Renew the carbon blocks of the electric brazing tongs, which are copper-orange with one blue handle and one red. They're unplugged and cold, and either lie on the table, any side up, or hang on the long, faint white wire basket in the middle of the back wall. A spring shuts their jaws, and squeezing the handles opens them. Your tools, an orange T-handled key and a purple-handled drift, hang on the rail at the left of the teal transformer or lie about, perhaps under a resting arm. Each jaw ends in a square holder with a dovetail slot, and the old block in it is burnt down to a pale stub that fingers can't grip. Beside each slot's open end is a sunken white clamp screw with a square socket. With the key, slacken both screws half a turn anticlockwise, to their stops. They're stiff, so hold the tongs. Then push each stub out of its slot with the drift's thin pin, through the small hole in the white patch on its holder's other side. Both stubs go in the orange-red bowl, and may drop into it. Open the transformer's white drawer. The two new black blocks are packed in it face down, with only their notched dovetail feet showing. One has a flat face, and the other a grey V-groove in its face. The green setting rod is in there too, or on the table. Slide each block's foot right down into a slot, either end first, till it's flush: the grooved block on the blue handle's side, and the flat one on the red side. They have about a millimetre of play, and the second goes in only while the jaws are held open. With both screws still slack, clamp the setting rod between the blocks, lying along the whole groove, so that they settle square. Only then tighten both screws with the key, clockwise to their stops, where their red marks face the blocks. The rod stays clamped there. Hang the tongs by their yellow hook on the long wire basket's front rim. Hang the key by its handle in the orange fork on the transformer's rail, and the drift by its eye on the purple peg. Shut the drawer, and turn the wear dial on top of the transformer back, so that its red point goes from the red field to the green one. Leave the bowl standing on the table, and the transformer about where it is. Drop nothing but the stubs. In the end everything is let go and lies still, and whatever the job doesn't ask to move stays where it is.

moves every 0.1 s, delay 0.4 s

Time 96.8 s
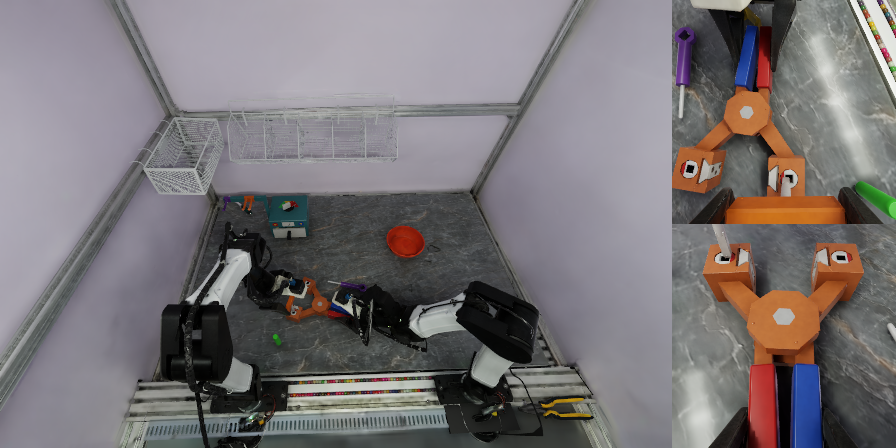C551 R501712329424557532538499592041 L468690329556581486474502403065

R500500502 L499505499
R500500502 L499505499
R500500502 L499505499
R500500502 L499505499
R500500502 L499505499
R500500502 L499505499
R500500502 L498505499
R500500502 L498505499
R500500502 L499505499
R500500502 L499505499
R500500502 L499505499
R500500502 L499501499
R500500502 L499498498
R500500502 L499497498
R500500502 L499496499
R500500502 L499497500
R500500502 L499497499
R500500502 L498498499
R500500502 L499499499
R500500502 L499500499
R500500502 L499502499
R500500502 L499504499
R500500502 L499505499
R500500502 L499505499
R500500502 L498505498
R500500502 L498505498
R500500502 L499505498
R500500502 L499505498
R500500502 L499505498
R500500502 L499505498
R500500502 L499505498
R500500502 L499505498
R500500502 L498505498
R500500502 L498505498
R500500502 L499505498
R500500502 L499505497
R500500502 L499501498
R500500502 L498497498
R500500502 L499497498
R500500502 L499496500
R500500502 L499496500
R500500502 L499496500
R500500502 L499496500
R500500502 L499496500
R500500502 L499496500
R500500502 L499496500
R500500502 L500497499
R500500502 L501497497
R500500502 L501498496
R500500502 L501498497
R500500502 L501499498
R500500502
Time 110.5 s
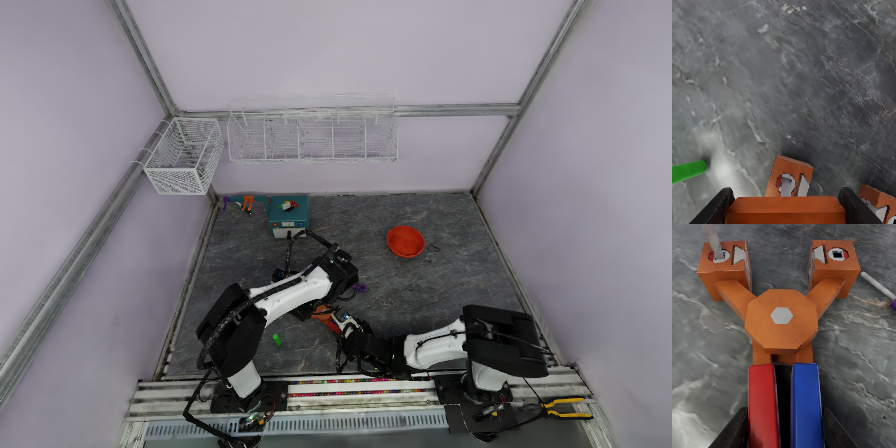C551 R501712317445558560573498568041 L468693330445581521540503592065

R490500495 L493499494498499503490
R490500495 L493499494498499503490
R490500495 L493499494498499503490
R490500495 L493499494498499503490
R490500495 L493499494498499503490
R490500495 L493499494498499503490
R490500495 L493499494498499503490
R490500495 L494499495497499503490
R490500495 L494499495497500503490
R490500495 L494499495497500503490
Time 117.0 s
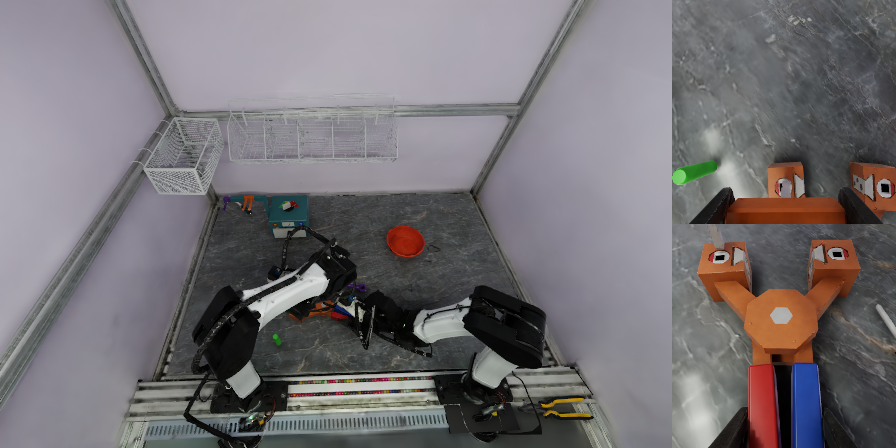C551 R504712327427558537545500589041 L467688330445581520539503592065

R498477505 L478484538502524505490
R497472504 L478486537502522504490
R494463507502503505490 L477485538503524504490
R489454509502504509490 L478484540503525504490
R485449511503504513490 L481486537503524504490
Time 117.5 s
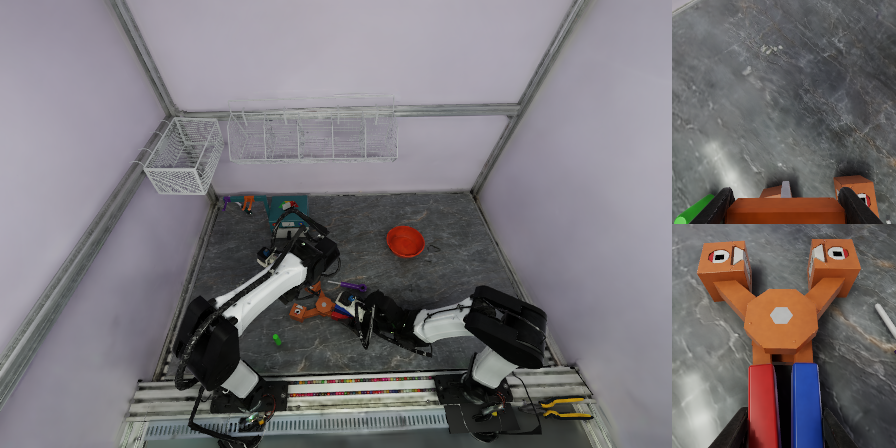C551 R505712327428559537546500589041 L459681339451583527554504584065

R482442517503507518490 L483485540503524502490
R478436523503510524490 L485485542504526501490
R473436522505508525490 L491487533505520500490
R468437520508505525490 L499487525506515500490
R464437517510501524490 L506487517507510499490
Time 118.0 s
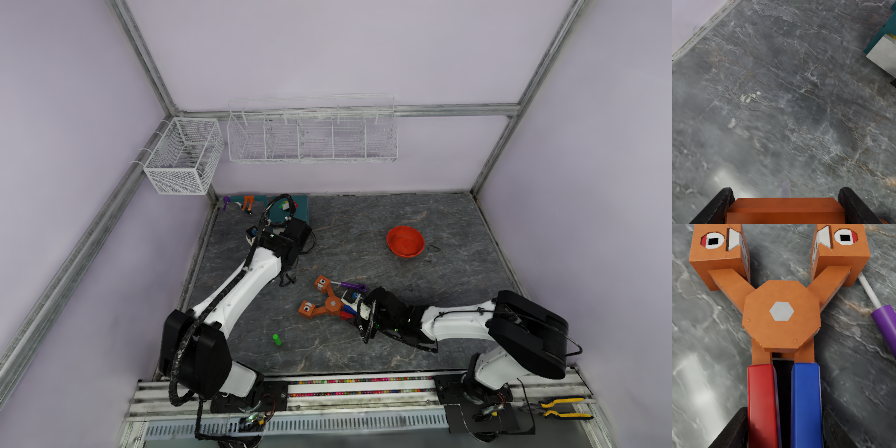C551 R512712327438569537551500586041 L448677351456582536571508570065

R462437516511499524490 L506488513507506498490
R461437516512499524490 L505488512508503498490
R461438516512499524490 L504487511508502498490
R462439516513498524490 L503488510508501498490
R465437519513500525490 L497489514506504499490
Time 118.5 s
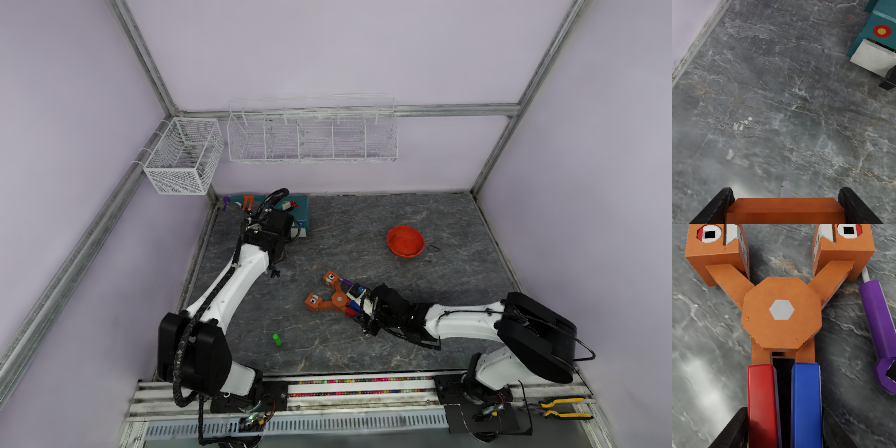C551 R515711329442572539560504580041 L443677357462583540582511556065

R468432524512504528490 L489489524504510499490
R474431528510509529490 L481488533502515500490
R478436528509510527490 L481487534501516500490
R482438529508511527490 L484488538500520501490
R485438531508513527490 L486492539499524501490
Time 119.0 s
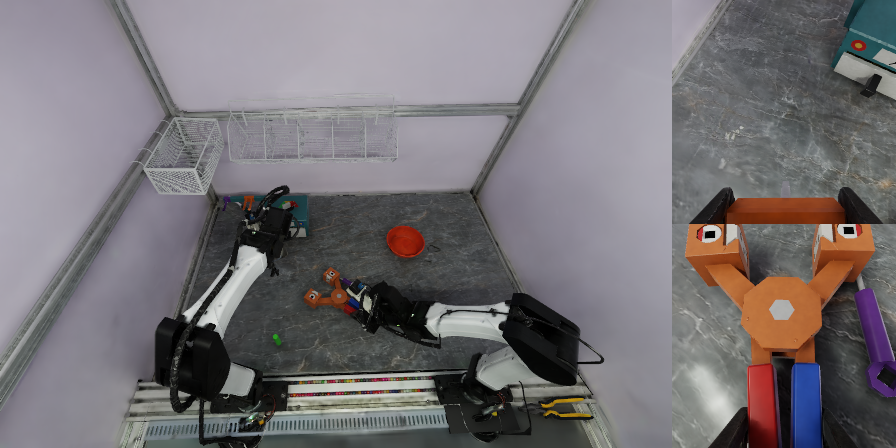C551 R514707330441570540563508577041 L444674360465581546585506552065

R485440529509512527490 L487495536499522501490
R486437530509512528490 L485493538499523501490
R487435531509513528490 L486491540500524501490
R486435530510512528490 L487492537500522500490
R488431532510513529490 L487495537499522500490
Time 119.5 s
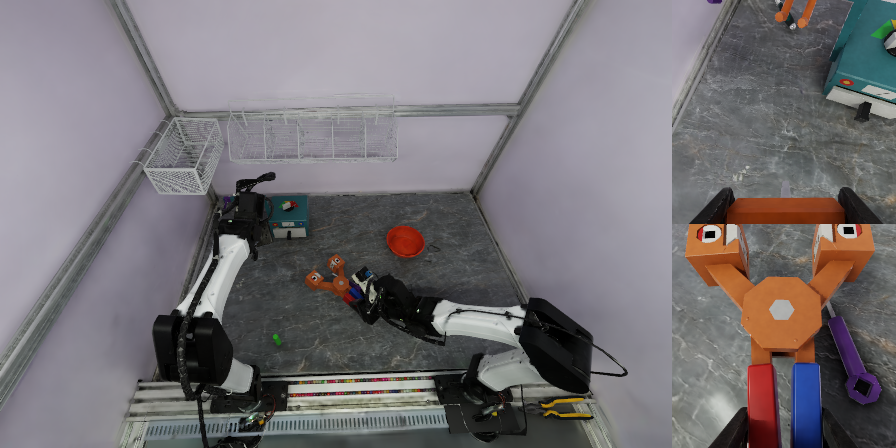C551 R514699335439564547572521566041 L434668371474581553593506537065

R490430532510514531490 L489497538498522500490
R489434529511511528490 L493500530498517499490
R491432530512513529490 L498506528498512499490
R493429531512514530490 L503510526497508498490
R491433528513511527490 L503509522498505498490
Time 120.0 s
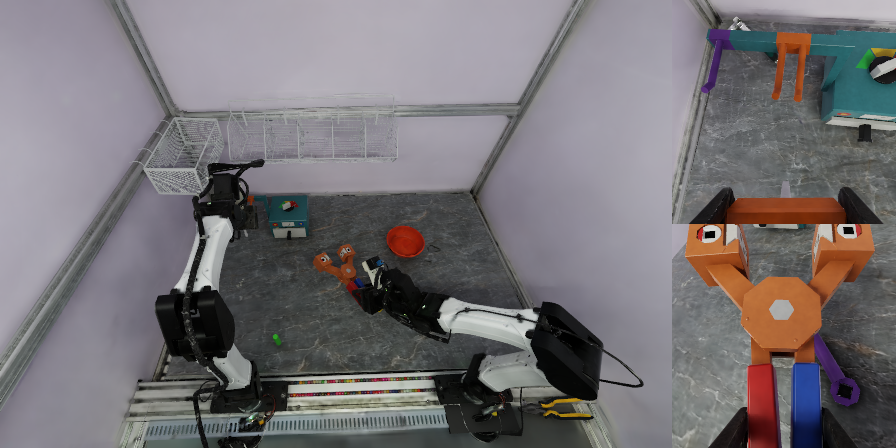C551 R516692340441560554580535549041 L425663385486580558599507514065

R494430530513512529490 L502509514498503498490
R496428530513514531490 L503509503497502498490
R500427532513516534490 L503505503
R496431528515512530490 L502505503
R497429529516512531490 L502506504
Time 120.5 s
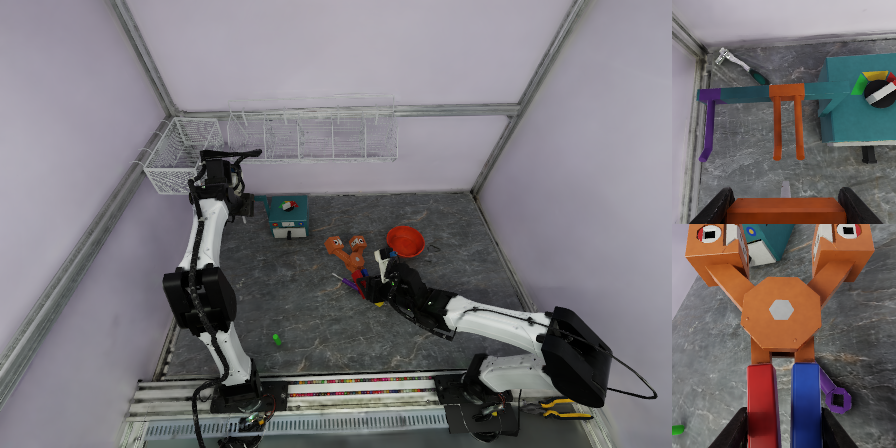C551 R520686346443555561581549532041 L423663396493580559600508502065

R499427528516513532490 L501507503
R497430525517510529490 L501505502
R500428526517512531490
R502427527518512533490
R506426528517514535490 L499498500
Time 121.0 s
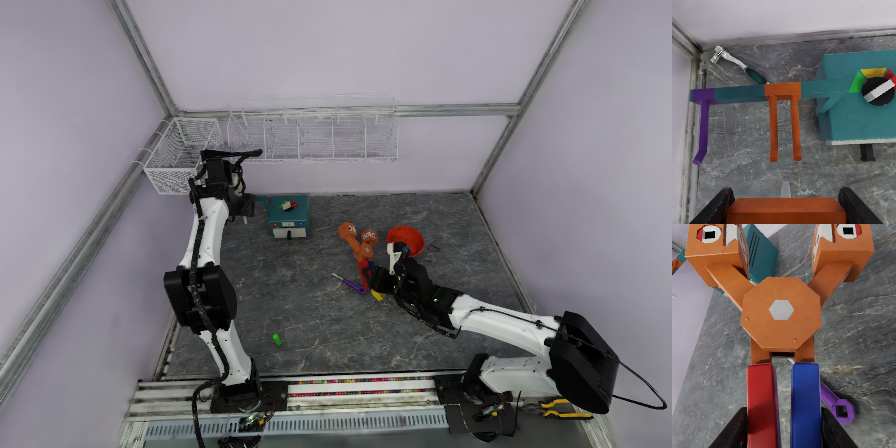C551 R524681351447550568576563513041 L423664397494581558600507500065

R504431524519511530490
R506432522519511530490
R508434520518512532490
R513435521517513534490
R517436520517515536490
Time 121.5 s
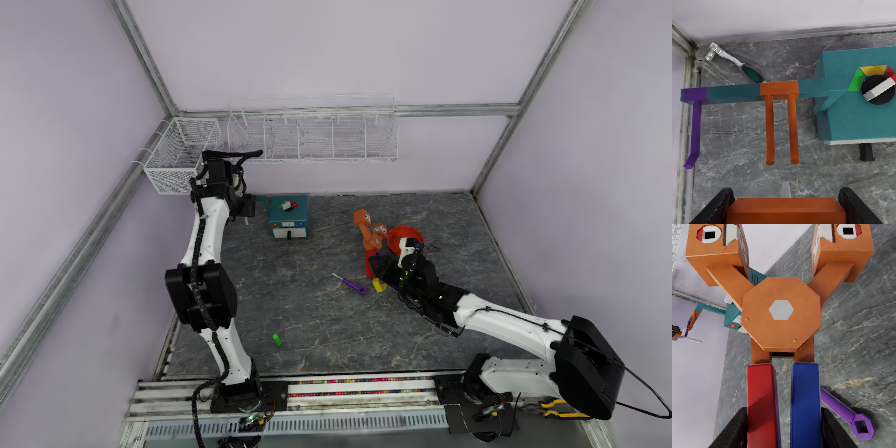C551 R528675356451543575563577497041 L423665397495582557600506500065

R518437519518515536490
R518437517519514536490
R512440514520510530490
R512440512520509528490
R511440510521508527490
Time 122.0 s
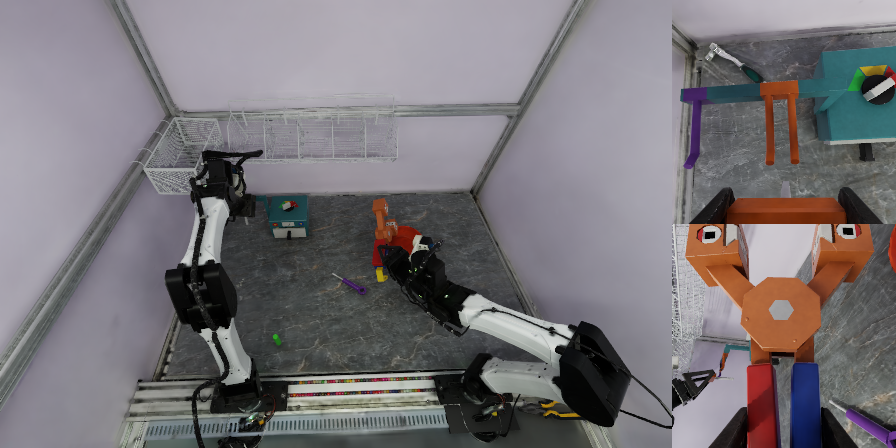C551 R534669361456535583542589485041 L423665397495582557600506500065

R512441509521508527490
R509444508521506522490
R508445507521505520490
R508446506521504519490
R509446506522505520490
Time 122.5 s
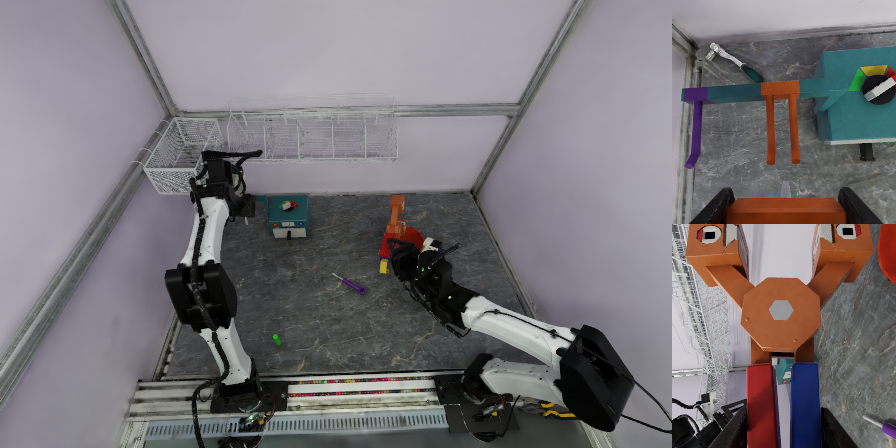C551 R540665365462527588518596478041 L423665397495582557600506500065

R509446506522505520490
R509446505522505519490
R507447504521504517490
R505448503521503515490
R503449503521502512490
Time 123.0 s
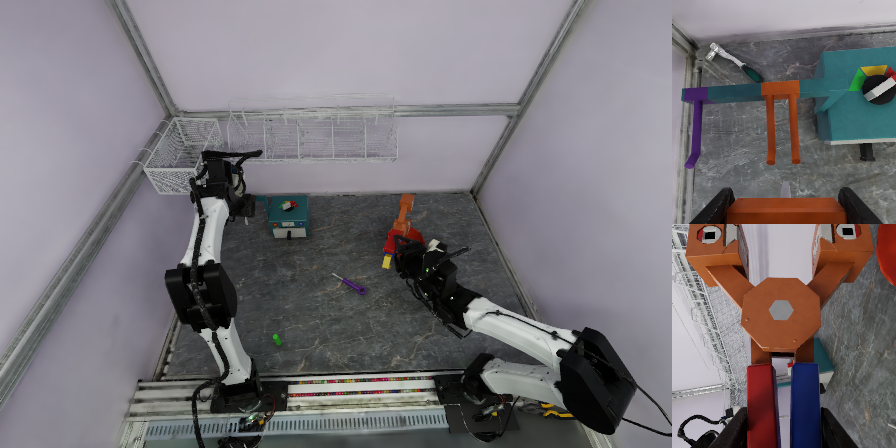C551 R544664366466523591504597477041 L423665397495582557600506500065

R502450502522501511490
R502451502522501510490
R501451502522501509490
R501452502521501509490
R500452502520501509490
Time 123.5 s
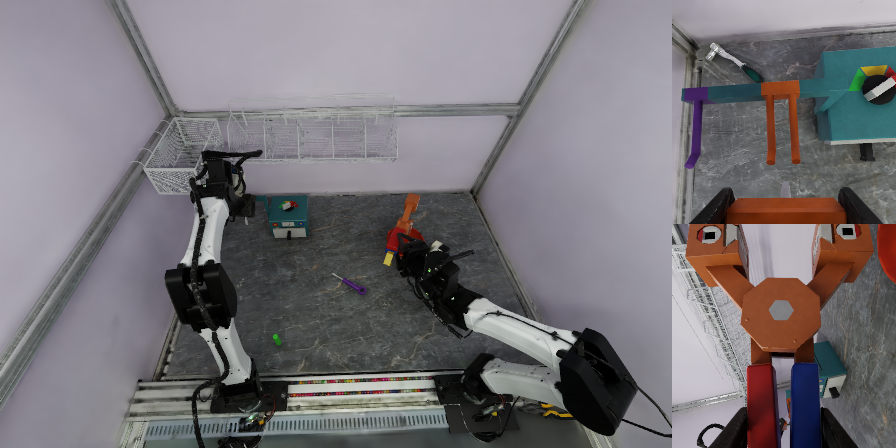C551 R546662367468521592496597477041 L423665397495582557600506500065

R500455502518500508490
R500460501516500508490
R499464501514500508490
R499469501512500508490
R499474500510500507490
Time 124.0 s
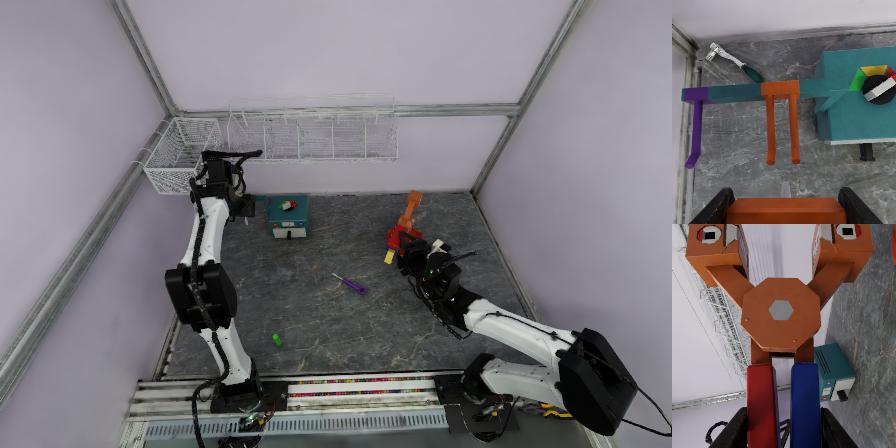C551 R546660367469515594494598482041 L423665397495582557600506500065

R499479500508499506490
R499484500506499505490
R499489500504499503490
R498494500503499502490
R499498500
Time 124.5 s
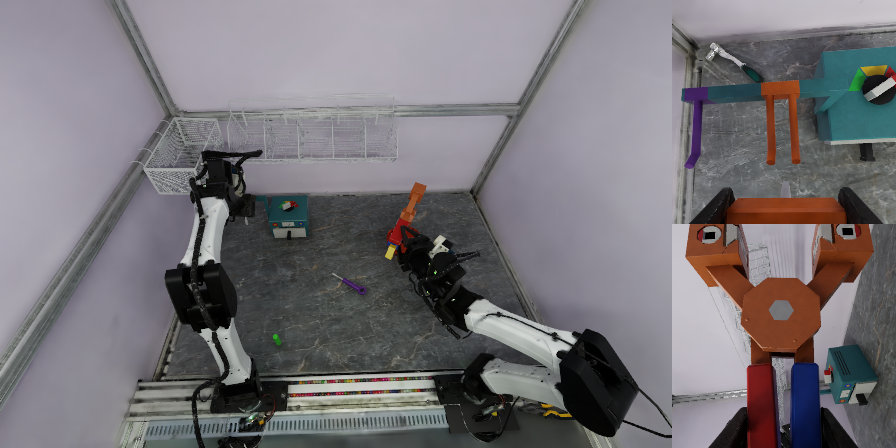C551 R546654368469506595490599491041 L423665397495582557600506500065

hold
R499503500
R499505500
R499505500
R499504500
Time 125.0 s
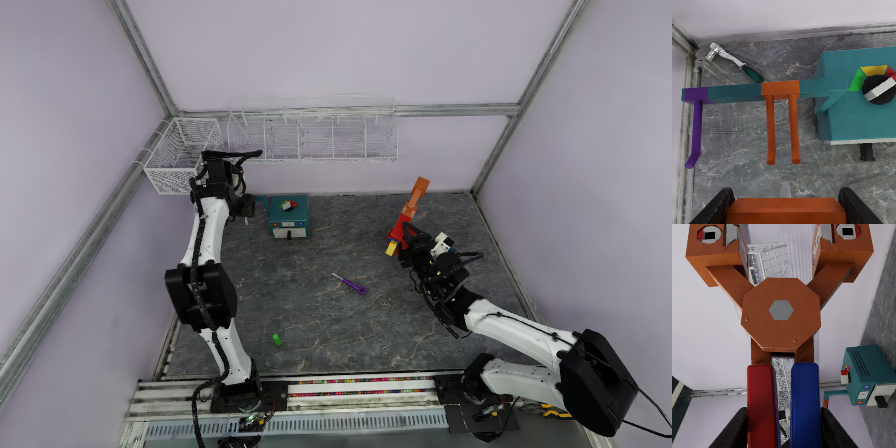C551 R546649368469499595486599497041 L423665397495582557600506500065

R499503500
R499503500
R499503501
R499503501
R499503501
R500503501
R500503501
R499514500499498500490 L500500505498498498490
R499525500499495500490 L499499510496496496490
R499534499499493500490 L499500516495495496490
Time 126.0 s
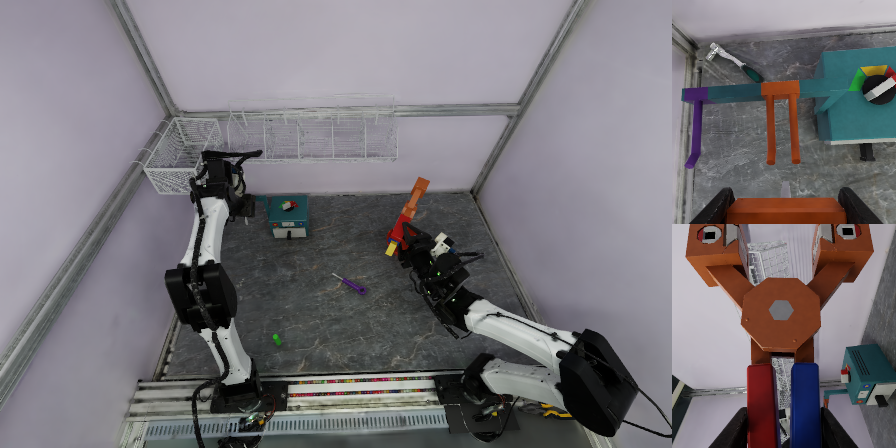C551 R546649368468499595486599497041 L423665397495582557600506500065

R498532499501492502490 L499510519493496495490
R496522498504491504490 L500522515491497496490
R495512498506491506490 L501525513490498497490
R496498498508493507490 L501522508492498498490
R496493498508494507490 L502519508493499498490
R497491498509495507490 L502519506494499498490
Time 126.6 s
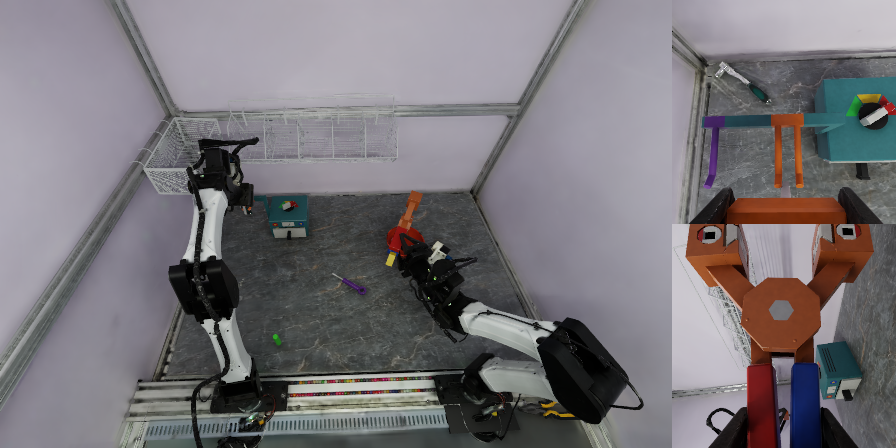C551 R547665368464508593492599489041 L422659403495580560600504503065

R498490498508496506490 L502518506495499499490
R499494498506497505490 L502522505494499499490
R499494498505497505490 L502523504494499499490
R499494499506497505490 L503524504495499499490
R499497499505497505490 L503524503495499499490
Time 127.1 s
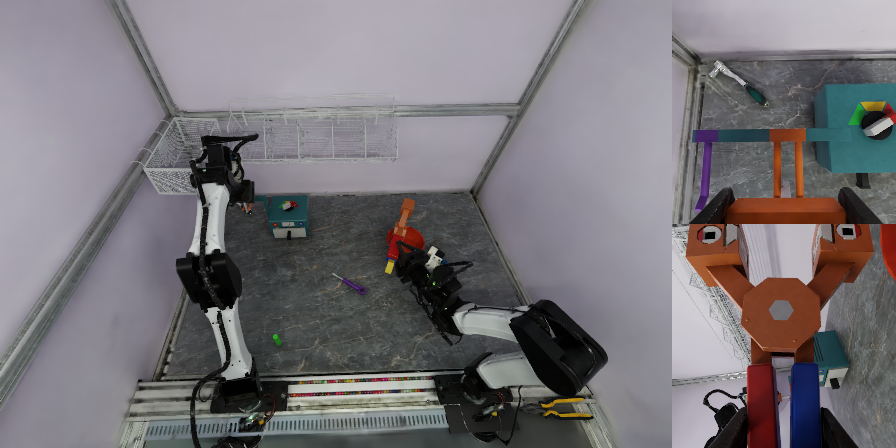C551 R546673367456506590491599488041 L422661407496582558600502504065

R499497499505498505490 L503524503495500499490
R499496498505498505490 L502523504496500499490
R500492498505498505490 L503522505496500500490
R501489499505499504490 L502521504496500500490
R501488499505499504490 L502518503496499500490
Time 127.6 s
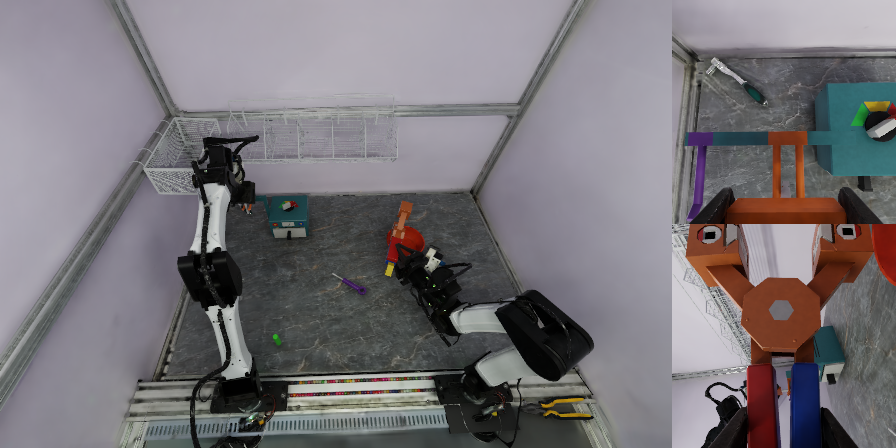C551 R546677367453505588490599489041 L422663408496583556600502504065

R500488499505500504490 L503519503496500500490
R500489499504500504490 L503519503496500500490
R500491499503500503490 L503519503496500500490
R500492499503500503490 L501518502496499500490
R500492499503500503490 L501515501497499500490
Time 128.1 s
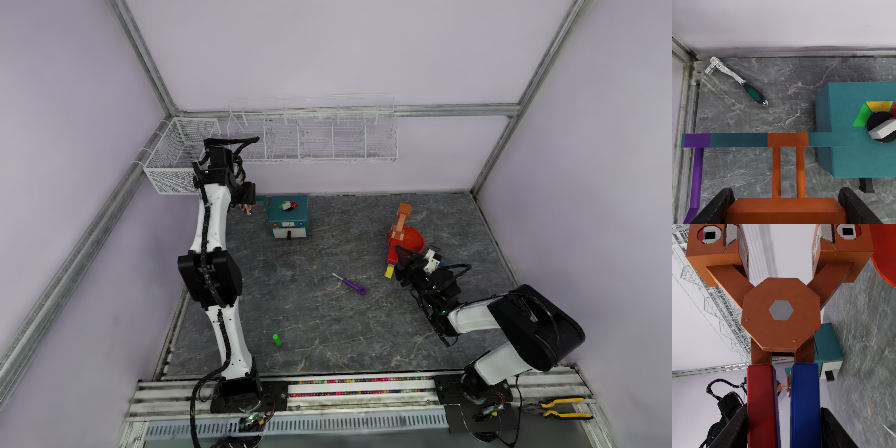C551 R546678367451504587489599489041 L422664408496582556600502504065

R500493500502500502490 L501509500
R500496500
L501498501
L501498500
L501498500
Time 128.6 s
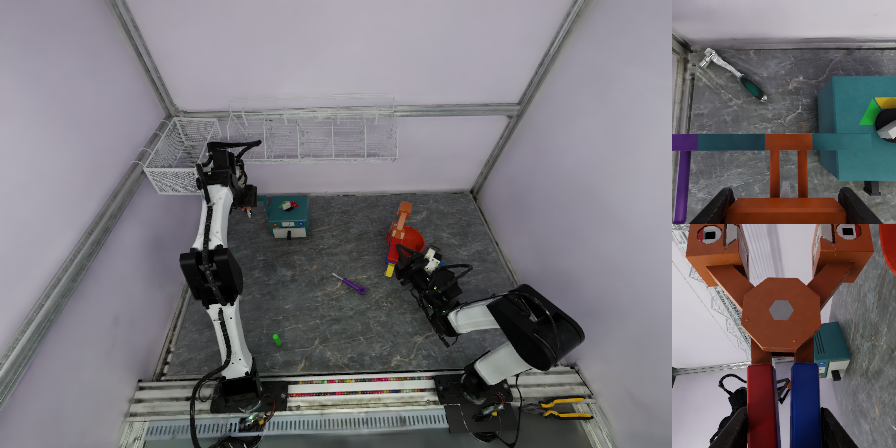C551 R546676367451501587486599492041 L422669409496584554600502505065

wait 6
L500498500500500500520
L500498500500500500520
L500498500500500500515
hold
hold
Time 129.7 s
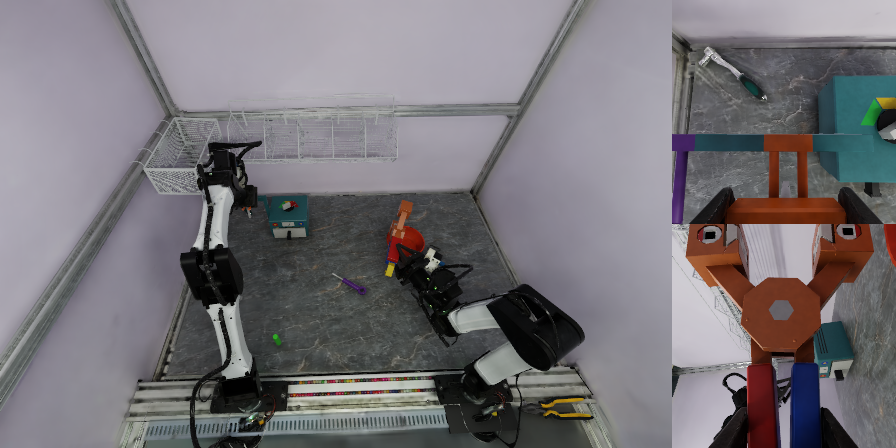C551 R546675367451500587486599492041 L422669409496584554600502505067

hold
L500500493
L500500488
L502498476
L503489466500499499500
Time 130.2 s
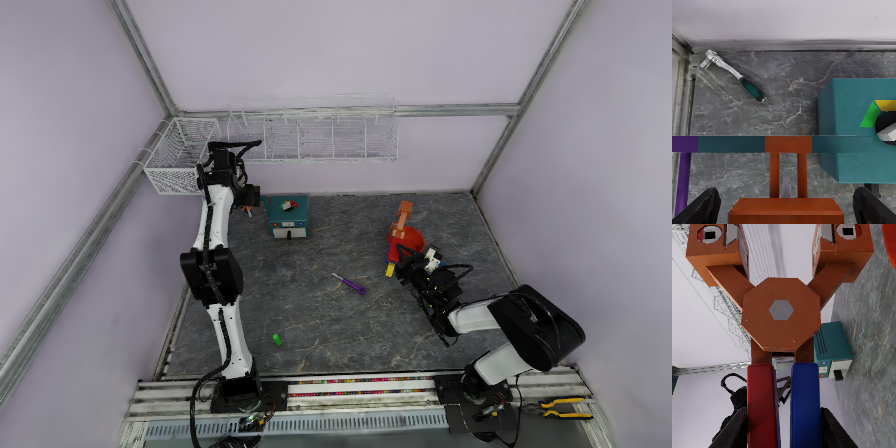C551 R546675367451500587486599492041 L422668409495584554600502505084

L513481464502495499500
L523479469503491498500
L524485479502491498500
L528498481499488497500
L527507480496485496500
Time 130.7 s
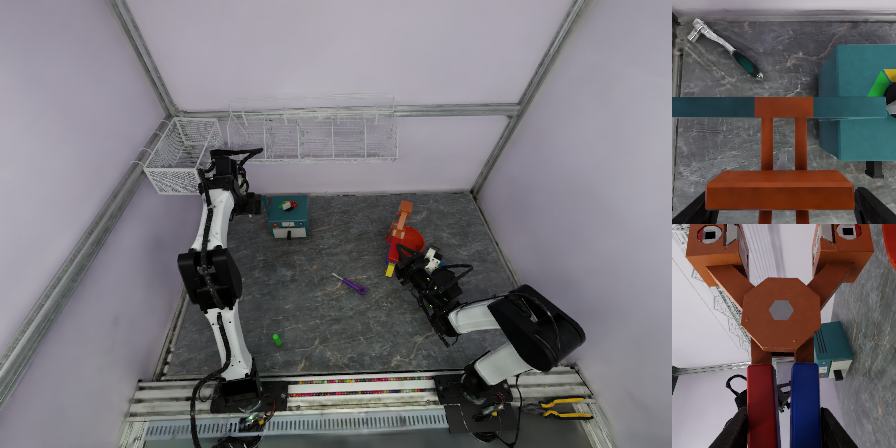C551 R546675367451500587486599492041 L423673402497588548600501505084

L528510475495482496500
L530506473495481496500
L531505471495480496500
L529504470495480496500
L528507469493479496500
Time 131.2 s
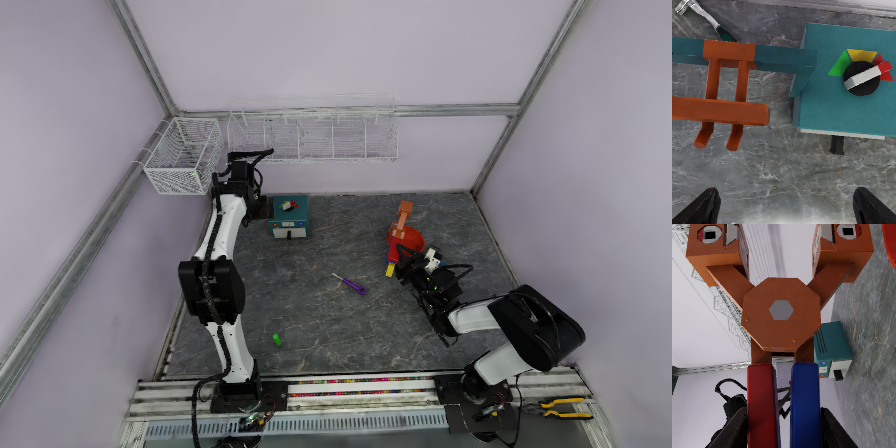C551 R546675367451500587486599492041 L436672395495589546599498516084

L527509467492479496500
L526510467492479496500
L526512467491479496500
L526514466491479497500
L525515467490480497500
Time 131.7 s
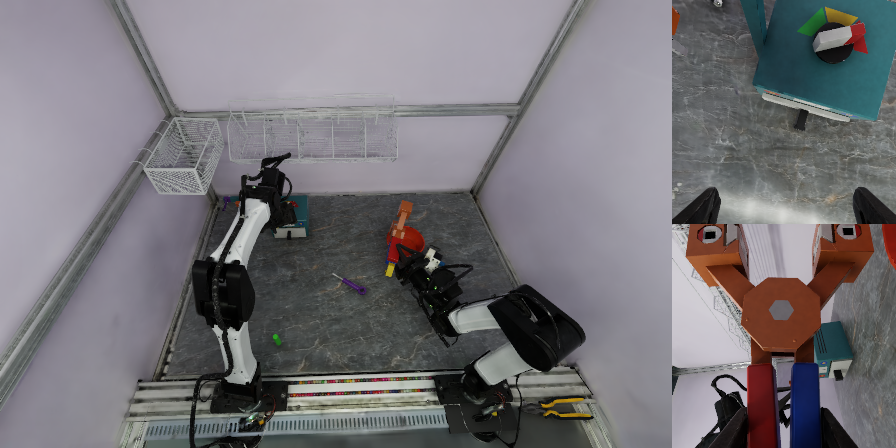C551 R546675367451500587486599492041 L452675388492591540594494534084

L526518467489480498500
L526520467489479498500
L526521469488479498500
L527519470489479498500
L527517471489479498500
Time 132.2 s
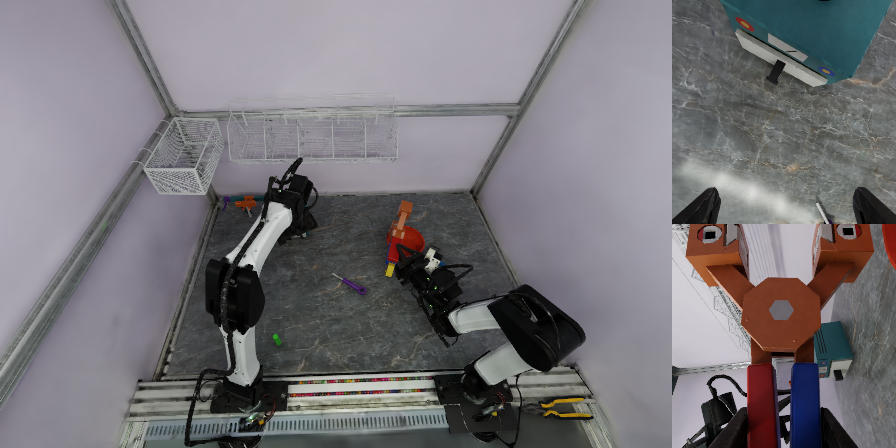C551 R546675367451500587486599492041 L468677380492594532585490552084

L526517470489480498500
L528517469488480498500
L528518467488480497500
L529518467488481497500
L529518466487481497500
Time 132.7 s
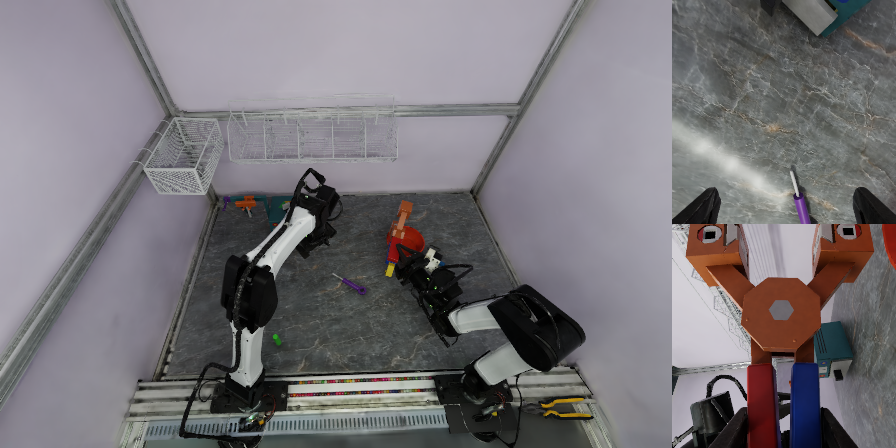C551 R546675367451500587486599492041 L483683372491597522572490569084

L530518467487480497500
L528518468487481497500
L525519468487482498500
L520518470487484499500
L515517474488485500500
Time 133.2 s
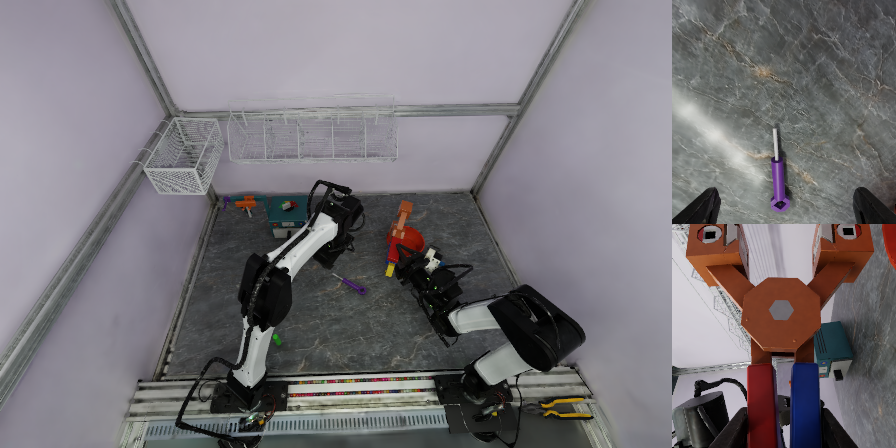C551 R546675367451500587486599492041 L497687365494599515558491581084

L510516477489488500500
L502516480490491501500
L497517484492494502500
L494518486493496503500
L493521486493497504500
